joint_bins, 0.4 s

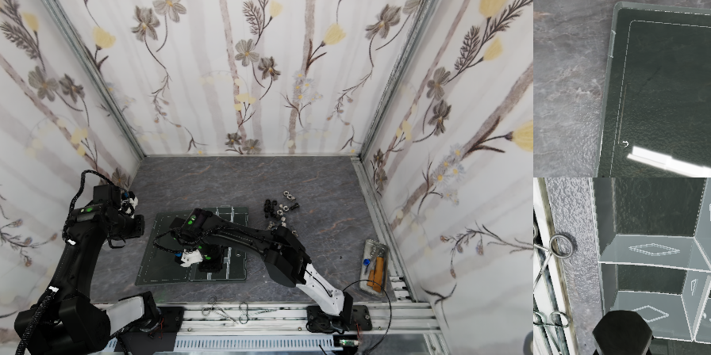R joints 68 130 122 -88 -6 -23, 134 91 104, -15 -7 -99, 99 1 -15, 15. L joints 16 67 59 -64 3 5, 238 365 162, 32 5 -95, 16 -99 0, 20. Camera -130 -74 887, 64 0 -77, -1 -100 0

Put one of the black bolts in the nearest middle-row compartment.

128 129 107 148 127 126 0 128 128 128 128 128 128 54
